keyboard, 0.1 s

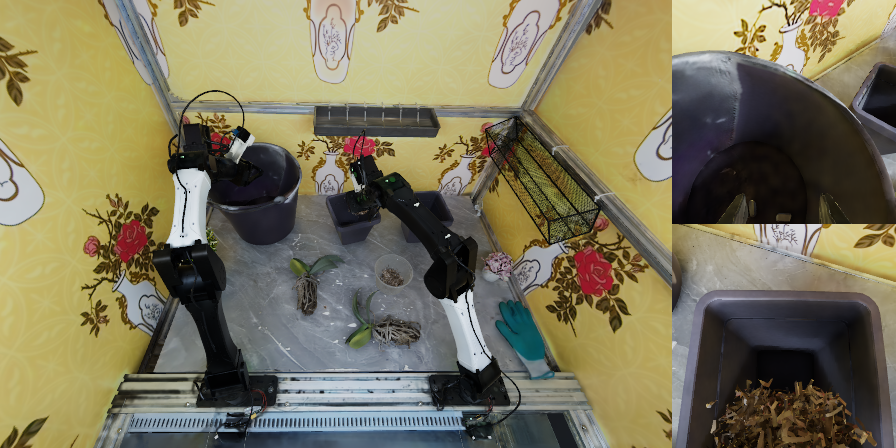R 81 655 650, -19 79 58, 95 0 32, 37. L -234 534 663, 52 55 66, 79 -2 -61, 40. Camera 857, 1 76 65, 100 -2 0

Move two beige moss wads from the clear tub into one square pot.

R> x4
